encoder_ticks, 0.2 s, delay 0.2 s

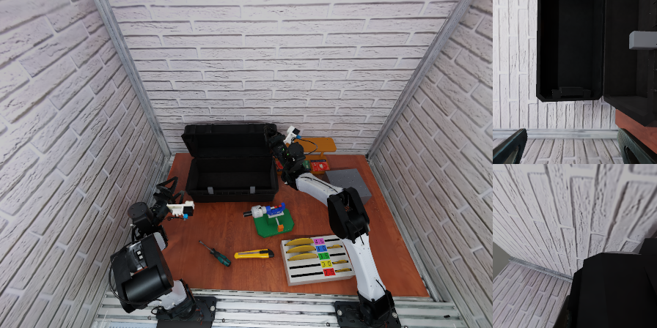R joints 28 137 109 46 -4 82, 610 27 311, 82 50 30, 33 3 -94, 7. L joints 33 85 28 57 55 90, 372 376 214, 93 -37 -1, -1 -1 -100, 88. Camera -91 82 894, 65 3 -76, 3 -100 -2
2368,3612,3292,2574,2008,2984,7,2421,3015,2361,2699,2669,3067,88

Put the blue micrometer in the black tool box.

2366,3614,3294,2569,1999,2983,6,2421,3015,2361,2699,2669,3067,88
